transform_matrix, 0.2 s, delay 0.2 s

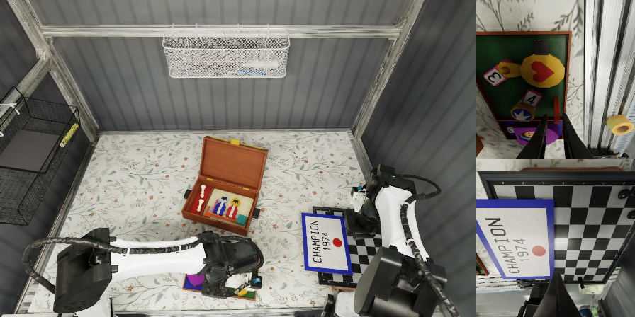R 204 -390 128, -1 0 -100, -12 -99 0, 0. L 99 2 47, 0 -2 -100, -99 16 -1, 24. Camera -122 -49 882, 63 -1 -77, -2 -100 0
right matrix: 0.993 -0.117 -0.014 0.204 -0.117 -0.993 0.004 -0.390 -0.015 -0.002 -1.000 0.128; gripper: 0.000
left matrix: -0.159 -0.987 0.005 0.099 -0.987 0.159 -0.018 0.002 0.017 -0.007 -1.000 0.047; gripper: 0.024

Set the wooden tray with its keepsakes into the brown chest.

right matrix: 0.993 -0.116 -0.015 0.204 -0.116 -0.993 0.004 -0.390 -0.015 -0.002 -1.000 0.127
left matrix: -0.151 -0.989 -0.002 0.097 -0.988 0.151 0.016 0.006 -0.015 0.004 -1.000 0.027; gripper: 0.023
